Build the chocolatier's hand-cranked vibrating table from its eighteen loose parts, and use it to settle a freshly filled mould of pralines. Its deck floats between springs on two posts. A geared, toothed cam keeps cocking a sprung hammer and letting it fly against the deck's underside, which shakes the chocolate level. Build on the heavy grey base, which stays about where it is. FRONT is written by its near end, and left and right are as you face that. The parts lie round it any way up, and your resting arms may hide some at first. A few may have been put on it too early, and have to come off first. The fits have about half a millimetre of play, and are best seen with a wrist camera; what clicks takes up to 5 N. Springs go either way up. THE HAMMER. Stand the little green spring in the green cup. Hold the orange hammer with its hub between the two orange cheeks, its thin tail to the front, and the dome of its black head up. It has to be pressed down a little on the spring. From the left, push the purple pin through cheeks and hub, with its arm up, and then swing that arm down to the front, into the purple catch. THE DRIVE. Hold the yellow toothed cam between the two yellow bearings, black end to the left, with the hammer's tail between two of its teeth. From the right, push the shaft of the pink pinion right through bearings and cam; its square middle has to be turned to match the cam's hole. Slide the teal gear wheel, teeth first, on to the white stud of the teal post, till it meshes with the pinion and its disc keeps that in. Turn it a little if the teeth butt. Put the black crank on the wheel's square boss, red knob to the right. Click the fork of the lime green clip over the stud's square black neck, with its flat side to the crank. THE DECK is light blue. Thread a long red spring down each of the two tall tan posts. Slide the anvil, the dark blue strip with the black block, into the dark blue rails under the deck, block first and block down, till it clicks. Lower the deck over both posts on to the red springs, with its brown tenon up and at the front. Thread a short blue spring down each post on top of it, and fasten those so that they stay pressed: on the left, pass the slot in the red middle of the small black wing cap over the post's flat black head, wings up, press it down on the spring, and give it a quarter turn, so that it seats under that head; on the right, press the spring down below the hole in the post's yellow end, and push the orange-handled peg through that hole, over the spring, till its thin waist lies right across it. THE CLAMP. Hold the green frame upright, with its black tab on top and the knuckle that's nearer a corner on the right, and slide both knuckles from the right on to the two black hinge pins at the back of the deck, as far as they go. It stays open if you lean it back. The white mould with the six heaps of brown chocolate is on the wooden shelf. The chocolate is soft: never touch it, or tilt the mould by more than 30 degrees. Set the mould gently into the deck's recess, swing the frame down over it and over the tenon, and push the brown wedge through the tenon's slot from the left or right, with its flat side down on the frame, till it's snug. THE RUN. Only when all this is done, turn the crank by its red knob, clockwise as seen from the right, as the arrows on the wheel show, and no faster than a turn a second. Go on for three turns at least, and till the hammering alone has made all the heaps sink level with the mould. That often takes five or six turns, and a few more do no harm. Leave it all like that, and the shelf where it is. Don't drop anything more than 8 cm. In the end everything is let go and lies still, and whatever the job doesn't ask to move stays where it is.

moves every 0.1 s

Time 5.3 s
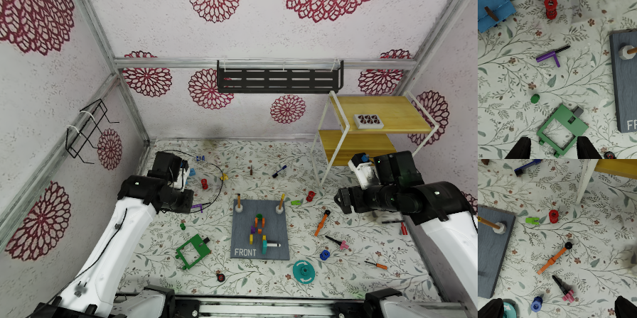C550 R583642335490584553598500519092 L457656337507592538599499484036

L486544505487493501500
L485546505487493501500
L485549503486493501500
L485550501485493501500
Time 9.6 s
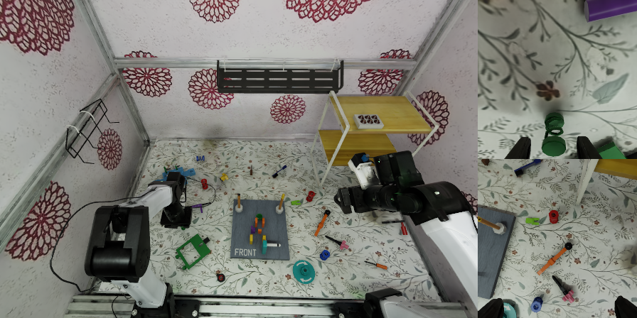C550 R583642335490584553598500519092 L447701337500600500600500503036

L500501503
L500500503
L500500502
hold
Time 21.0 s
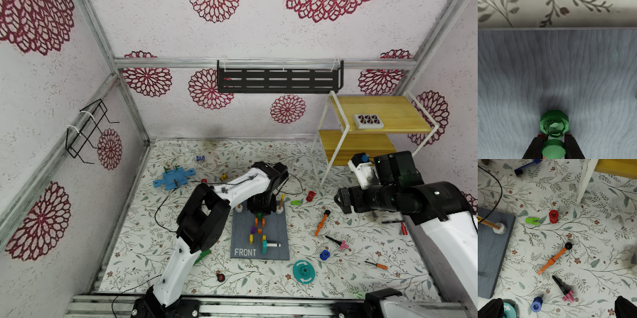C550 R583642335490584553598500519092 L520696347498600498600501494016

L501497499
L501496499
L500495499
L500496499
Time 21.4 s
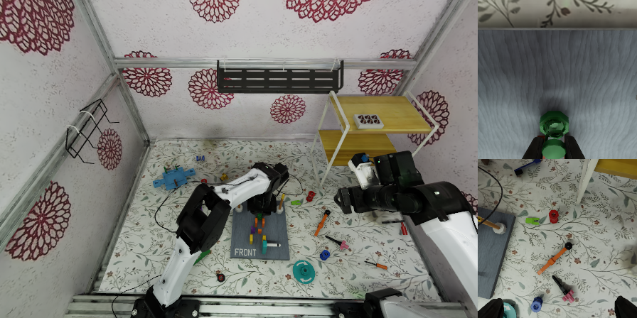C550 R583642335490584553598500519092 L520696347498600499600502494016

L500496499
L500497499
L500498499
hold
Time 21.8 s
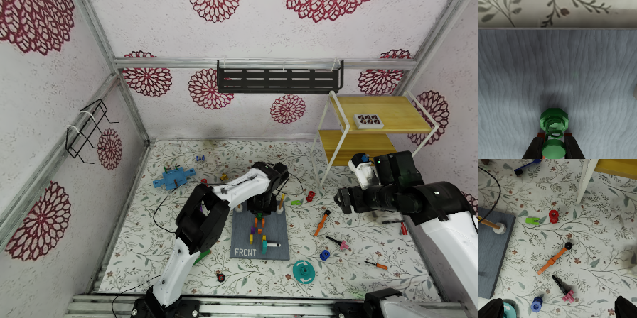C550 R583642335490584553598500519092 L520695347499600499600501494016

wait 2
L500502500501500500490
L500504500
L500504500
L500504500
L500503500
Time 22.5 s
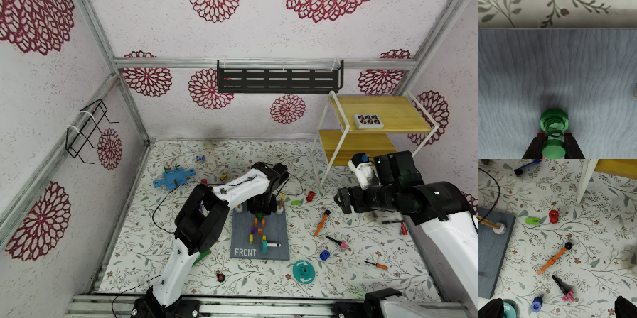C550 R583642335490584553598500519092 L520696347499600500600501494016

L500503500
L500503500
L500503500
L500503500
L500502500
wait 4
L500501500500501500514
L500502500500501500509
L500501500500501500507
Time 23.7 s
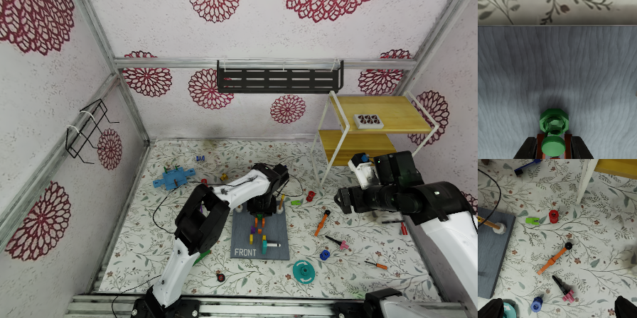C550 R583642335490584553598500519092 L520696346499600500600501494025

hold
L500500503
L500500503
L500500502
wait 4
L498493500
L495487500499499501500
L493478501500500500500
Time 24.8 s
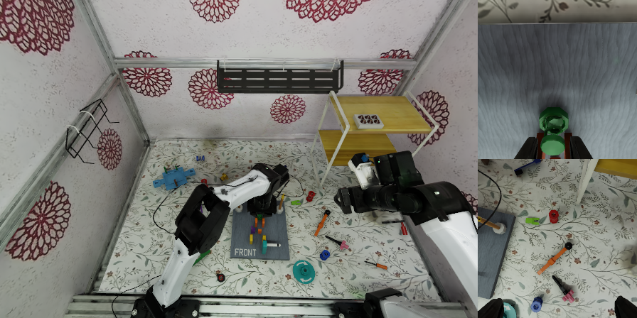C550 R583642335490584553598500519092 L520696346498600500600502493025

L491469502502502499500
L482463500505507497500
L474458497507511495500
L465463491507514495500
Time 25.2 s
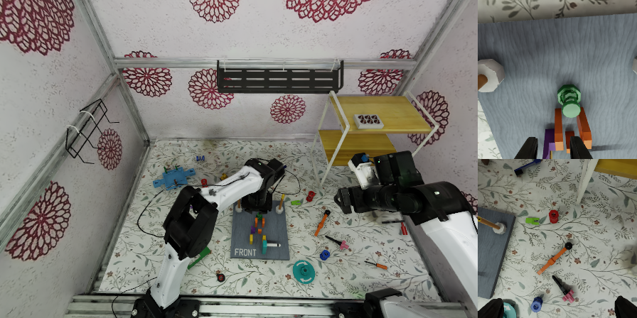C550 R583642335490584553598500519092 L514686344501600503599499487025

L463471489507516495500
L466480489506517496500
L467483490505519496505
L467483492506520496505
